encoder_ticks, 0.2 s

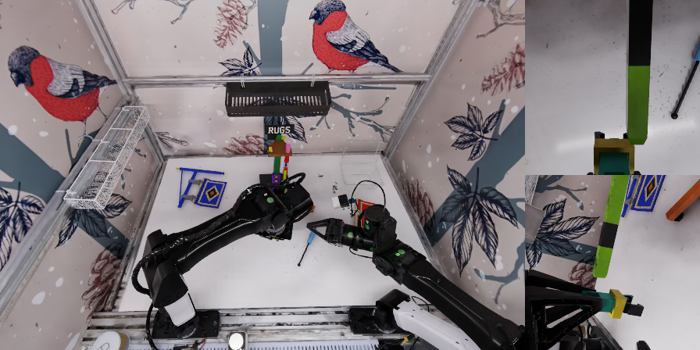R joints 27 47 29 -2 -35 54, 214 -87 228, 41 87 -28, 25 -40 -88, 26. L joints -58 97 94 -75 -13 -46, 217 27 207, 30 -5 -95, -19 -98 -1, 16. Camera -126 65 876, 65 -1 -76, -2 -100 -1
2356,2586,2375,2020,1645,2659,26,1387,3148,3116,1192,1904,1530,16

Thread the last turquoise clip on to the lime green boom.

2356,2586,2375,2020,1645,2659,26,1392,3156,3132,1207,1893,1543,0
